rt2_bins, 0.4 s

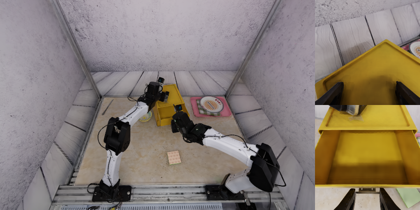R 343 -57 204, 77 17 -61, 21 -98 -1, 35. L 572 20 237, 83 -40 -39, -45 -89 -2, 78. Camera -124 61 884, 66 -1 -75, -1 -100 0

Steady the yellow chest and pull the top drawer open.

0 90 120 129 128 127 129 184 128 129 128 128 127 128 27
